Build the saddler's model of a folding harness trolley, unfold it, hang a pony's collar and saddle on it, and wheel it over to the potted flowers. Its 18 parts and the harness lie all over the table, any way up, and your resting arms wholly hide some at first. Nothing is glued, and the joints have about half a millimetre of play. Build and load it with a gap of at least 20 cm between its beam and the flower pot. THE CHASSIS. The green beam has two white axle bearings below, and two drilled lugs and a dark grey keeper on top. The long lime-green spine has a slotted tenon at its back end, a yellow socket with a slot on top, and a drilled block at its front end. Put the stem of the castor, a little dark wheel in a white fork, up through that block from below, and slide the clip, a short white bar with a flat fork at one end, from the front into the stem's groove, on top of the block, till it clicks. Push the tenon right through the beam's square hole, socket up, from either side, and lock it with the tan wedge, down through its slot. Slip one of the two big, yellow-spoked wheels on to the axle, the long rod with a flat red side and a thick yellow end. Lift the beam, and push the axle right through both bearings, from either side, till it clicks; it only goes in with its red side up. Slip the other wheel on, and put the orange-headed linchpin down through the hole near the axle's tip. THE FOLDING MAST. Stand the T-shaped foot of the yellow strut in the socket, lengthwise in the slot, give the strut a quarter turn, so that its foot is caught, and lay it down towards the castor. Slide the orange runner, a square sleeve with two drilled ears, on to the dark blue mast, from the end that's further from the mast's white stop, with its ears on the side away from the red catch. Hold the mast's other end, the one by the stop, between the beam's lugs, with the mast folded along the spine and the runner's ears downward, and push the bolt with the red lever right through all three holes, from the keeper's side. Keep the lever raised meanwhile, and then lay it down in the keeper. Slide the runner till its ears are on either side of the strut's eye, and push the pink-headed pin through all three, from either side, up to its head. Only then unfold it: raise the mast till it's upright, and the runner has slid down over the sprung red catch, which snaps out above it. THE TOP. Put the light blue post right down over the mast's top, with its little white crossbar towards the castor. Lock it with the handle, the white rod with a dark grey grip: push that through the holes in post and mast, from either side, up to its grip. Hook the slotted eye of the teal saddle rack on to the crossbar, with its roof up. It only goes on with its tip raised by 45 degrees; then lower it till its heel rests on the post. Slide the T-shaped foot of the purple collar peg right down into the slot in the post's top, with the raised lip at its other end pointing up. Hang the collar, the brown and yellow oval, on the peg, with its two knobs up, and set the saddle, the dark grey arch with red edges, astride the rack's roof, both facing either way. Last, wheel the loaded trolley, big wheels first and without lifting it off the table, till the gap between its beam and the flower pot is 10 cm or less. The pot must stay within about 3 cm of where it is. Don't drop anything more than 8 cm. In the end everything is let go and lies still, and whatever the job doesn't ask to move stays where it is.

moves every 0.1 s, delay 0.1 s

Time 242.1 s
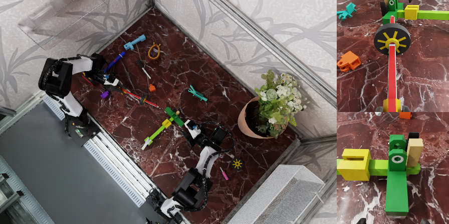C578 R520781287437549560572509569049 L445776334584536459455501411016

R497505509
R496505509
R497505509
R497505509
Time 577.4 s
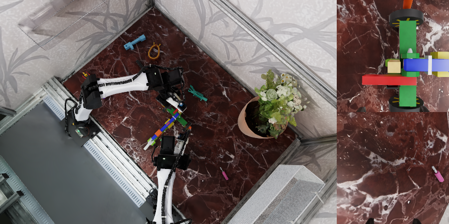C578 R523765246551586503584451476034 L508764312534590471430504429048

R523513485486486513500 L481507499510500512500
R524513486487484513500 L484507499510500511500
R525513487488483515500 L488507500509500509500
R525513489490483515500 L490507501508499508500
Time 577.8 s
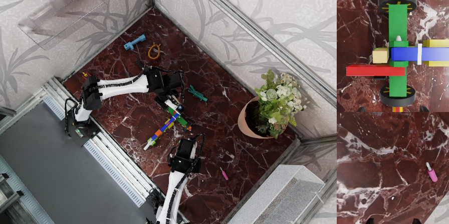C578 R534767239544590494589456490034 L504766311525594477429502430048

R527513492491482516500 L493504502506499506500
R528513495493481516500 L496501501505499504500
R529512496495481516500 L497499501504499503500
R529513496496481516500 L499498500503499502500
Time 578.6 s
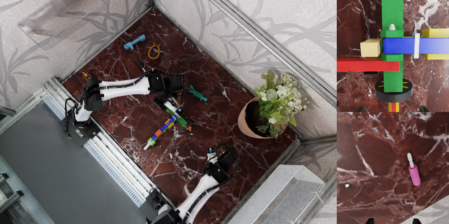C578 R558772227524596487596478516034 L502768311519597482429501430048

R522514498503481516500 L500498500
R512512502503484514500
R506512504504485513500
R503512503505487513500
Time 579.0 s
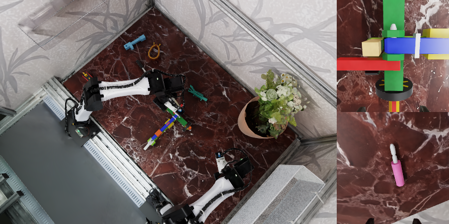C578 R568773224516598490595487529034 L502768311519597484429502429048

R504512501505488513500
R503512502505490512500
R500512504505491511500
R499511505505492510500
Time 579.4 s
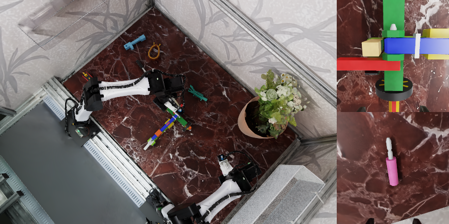C578 R572775222511599493592492537034 L502768311519597484429502429048

R497510505505494510500
R497511505505493510500
R496512505506492511500
R496513505506492511500
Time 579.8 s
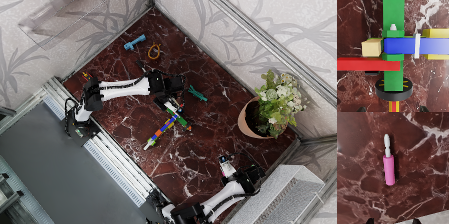C578 R574776221509599495590494542034 L502768311519597484429502429048

R494512506506494510500
R492510507505496509500
R491508508505497508500
R492508508504498507500
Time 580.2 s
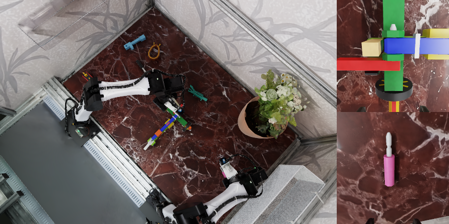C578 R575777221506600497588496547034 L502768311519597484429502429048

R492508507504499507500
R492508507504499507500
R493507506503500506500
R495504504502500504500
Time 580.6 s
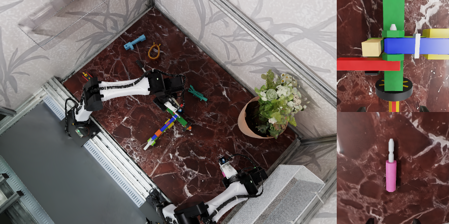C578 R574778222503600499588498548034 L502768311519597484429502429048

R497501502
hold
hold
hold
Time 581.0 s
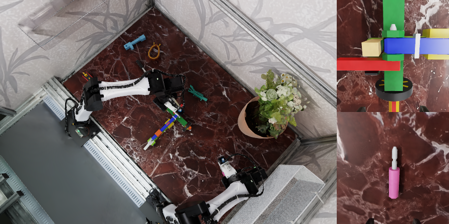C578 R573779223500600501588500548034 L502768311519597484429502429048

hold
R500505501 L501505499
R500511501 L502510498
R500516502 L503515497
R500520501 L505516496499500500500
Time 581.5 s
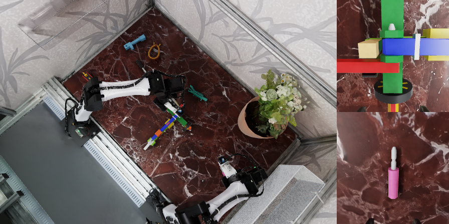C578 R573779223500600501588499548034 L502769311518597484429502430048

R499523501 L506516497
R500522501 L506518497
R500521501 L505521497
R500520501 L505522497
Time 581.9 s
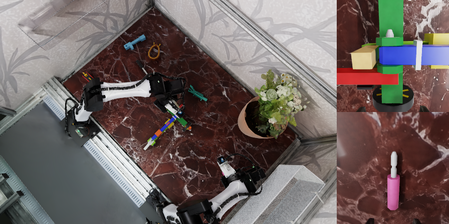C578 R573784223499600501588500548034 L503772310520597484429503430048

R500517501 L505520498
R500516501 L504520498
R500515500 L503521499499499503500
R499515500 L503521498499499503500
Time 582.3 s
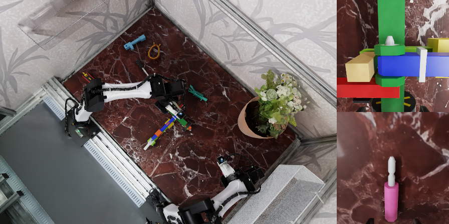C578 R574788223500600501588500548034 L504775309521596484429503430048

R498515500 L502520498499499503500
R498514500 L502519499499499503500
R498512499 L501517500499499503500
R497509499 L501516500
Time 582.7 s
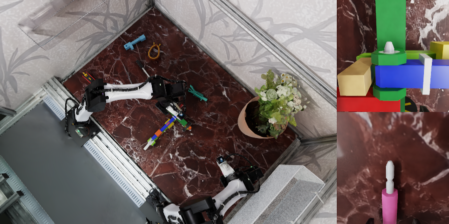C578 R574790223500600501588499548034 L504777309520596483428503430048

R497508499 L500514500
R497507499 L499513500
R497507499 L499513500499499503500
R496506500 L499513500499499503500
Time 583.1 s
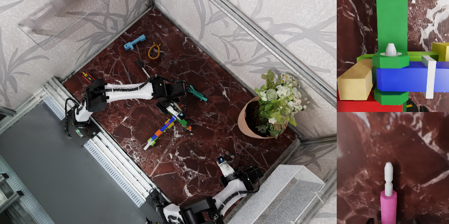C578 R574791223500600501588499548034 L505778309520596483428503430048

R497506499 L499512500
R498504499 L499508500
L500503500
hold
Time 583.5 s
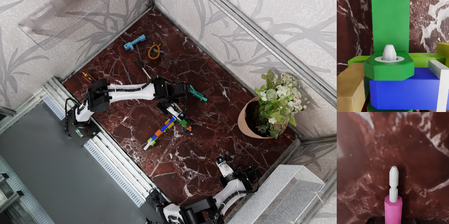C578 R573792223500600501588500547034 L504781309518597483429501430048

hold
R500499500499500500466 L500499500500500500460
R500499500499500500466 L500499500500500500460
R500500500499500500486 L500499500500500500471
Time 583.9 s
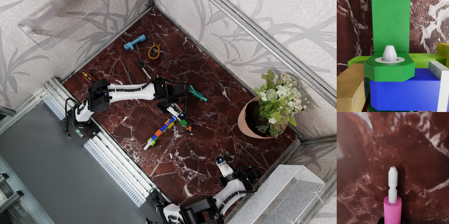C578 R573792223500600501588499547013 L504781309518597483429501430026

R499500500499499501489 L500499500500500500477
R499499500499499501489 L500499500500500500477
R499499500499499501489 L500499500500500500477
hold
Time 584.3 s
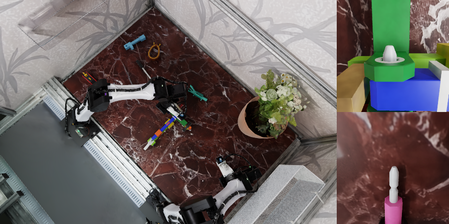C578 R573792223500600501588500547012 L504781309518597483429501430024

hold
hold
hold
hold
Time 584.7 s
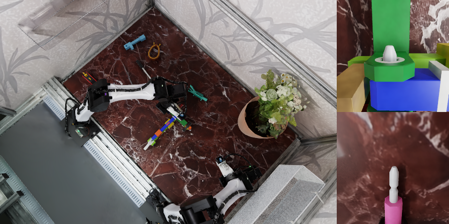C578 R573792223500600500588501547012 L504781309518597483429501430024

hold
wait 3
R501495500
R500490500
R500485500
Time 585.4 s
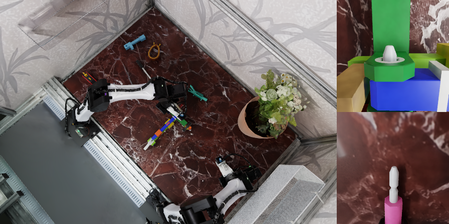C578 R573792223498600499588502547012 L504781309518597483429501430024

R501481500
R500473501
R499466502
R493450504
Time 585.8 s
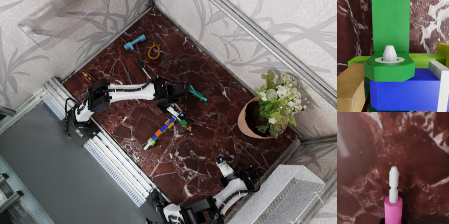C578 R572789223496600498588504547012 L504781309518597483429501430024

R487436507501500497490
R478428510501499496490
R469427511500499496490
R458433511499498496490
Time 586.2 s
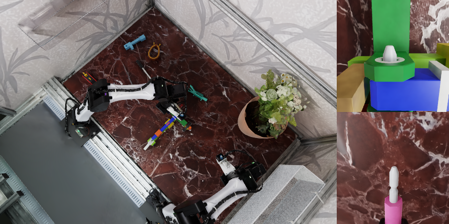C578 R570773227500600500586500551012 L504781309518597483429501430024

R453438511498498495490
R448446514499498494490
R446451516500498492490
R449464516501499492490
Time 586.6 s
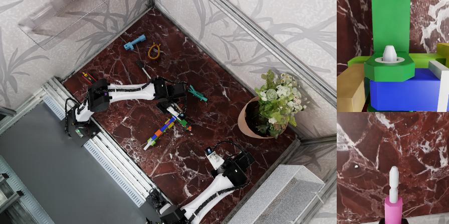C578 R555755234505600499582496558012 L504781309518597483429501430024

R456475514502500492490
R462483513504501492490
R476490507503503494490
R475497507504503494490
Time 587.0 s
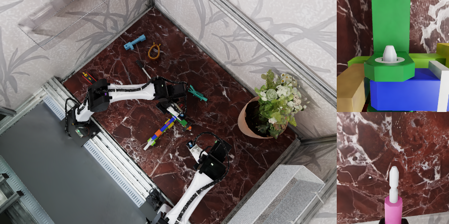C578 R540748241511599501576491564012 L504781309518597483429501430024

R474503511505502494490
R466506516507500493490
R478501515508501494490
R482505516510502494490
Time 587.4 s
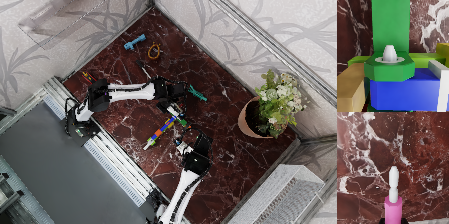C578 R529750245514599501573489567012 L504781309518597483429501430024

R482511518510503494490
R474517521511501494490
R481510519511501495490
R486512519512503496490
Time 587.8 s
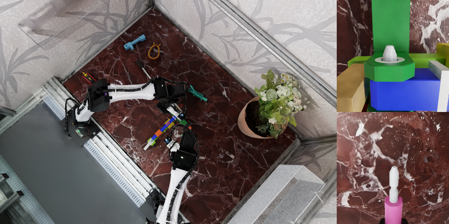C578 R520755248517599504570486570012 L504781309518597483429500430024

R486516521513503496490
R480523522512501496490
R486516520511502497490
R489517522511503497490
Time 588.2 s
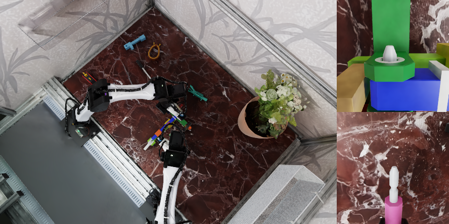C578 R513763252518598508568482571012 L504781309518597483429500430024

R491521522511504497490
R487527520508503498490
R491523518507504499490
R494517519508504499490
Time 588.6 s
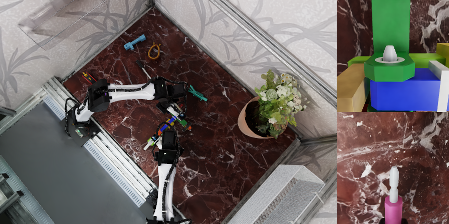C578 R508770255519598510567479571012 L504781309518597483429500430024

R496514518508504499490
R495513516507504499490
R496512513506503499490
R498507511506503499490
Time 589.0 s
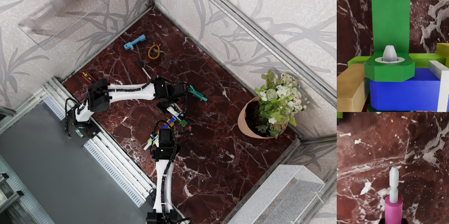C578 R506775258520597512568478570012 L504781309518597483429500430024

R499503510505503499490
R498501511505503499490
R496500512505503499490
R496498514505503499490
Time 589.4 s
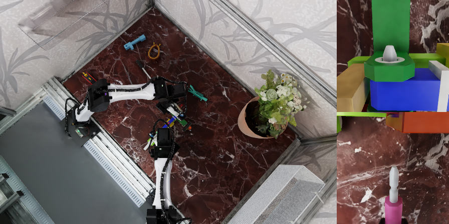C578 R504777259520597512568478570012 L504781309518597483429500430024

R496496516506503499490
R498494516506503499490
R500494513507502499490
R501494511506502499490
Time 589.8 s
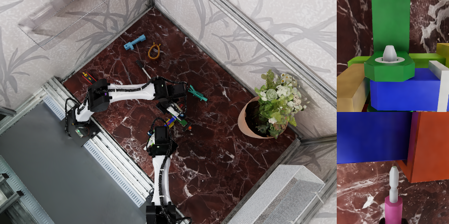C578 R502778261520597511568478570012 L504781309518597483429500430024

R502495510506502499490
R502495510506502499490
R502495510506502500490
R502495509505502500490
R501495506504502500490
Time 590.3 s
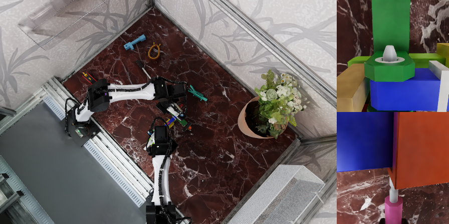C578 R502778262521597513569476569012 L504781309518597483429500430024

R501496504503501500490
R501496503
R501497501
R501497500
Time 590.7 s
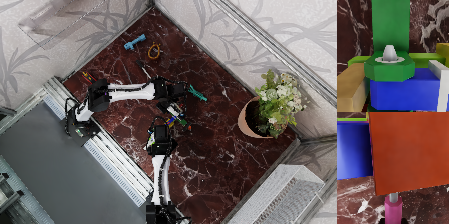C578 R503777263521597515569475567012 L504781309518597483429500430024

R501497500
R501498500
hold
hold
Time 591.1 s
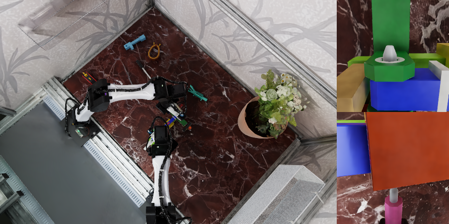C578 R503777263521596516569474567012 L504781309518597483429500430024

hold
R499500501
R498500503
R498500504500500499490
R498501504
R497503502
R496505501
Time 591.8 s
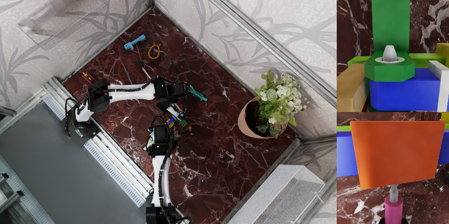C578 R503775265521596518569472567012 L504781309518597483429500430024

R495506500
R496507500
R496508500497500499490
R495509500497500499490
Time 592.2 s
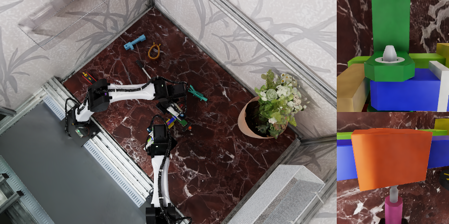C578 R502775266522596519569471566012 L504781309518597483429500430024

R496509499496500499490
R497509499497500500490
R497508499497500500490
R497508499497500500490
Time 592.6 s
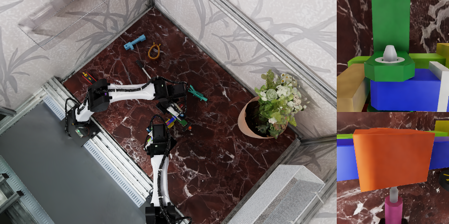C578 R502775266522596519569471567012 L504781309518597483429500430024

R497508499497500500490
R497507499
R498505499
R498502500
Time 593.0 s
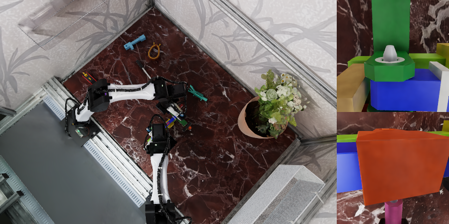C578 R501776266523596516569472567012 L504781309518597483429500430024

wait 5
R499500500
R498501500
R497501499500501501490
R497501499
R497501499
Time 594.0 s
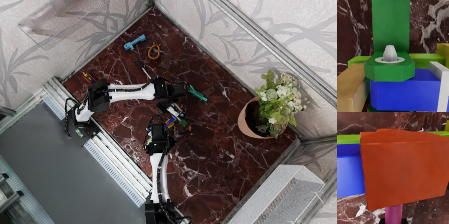C578 R501777265523596516569472567012 L504781309518597483429500430024

R497501500
R498501500
R501501501
R502501500
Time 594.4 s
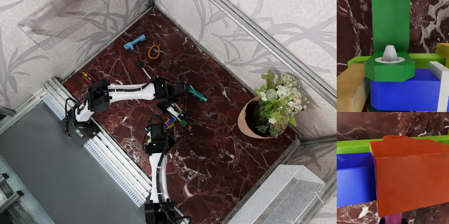C578 R500777266523596516569473567012 L504781309518597483429500430024

R501502500
R501501499
R501501498
R501500498
R501499498
R502499498
R503498499
R504499500
R504499500
R503500500
R502500500
hold
R501499500
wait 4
R502499501
R503499501
R503499501
R503499500
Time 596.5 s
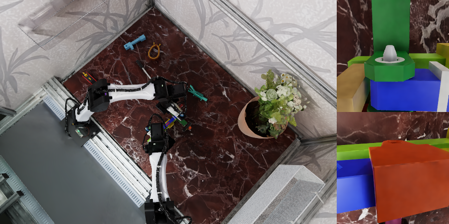C578 R500777266522596516570473567012 L504781309518597483429500430024

R503499500
R503499500
R502499500
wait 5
R500500500499500500490
hold
R500500500498501500490
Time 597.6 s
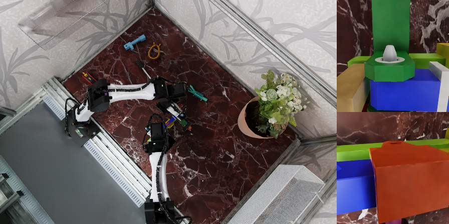C578 R500777266522596516569473567012 L504781309518597483429500430024

hold
hold
hold
R498500501
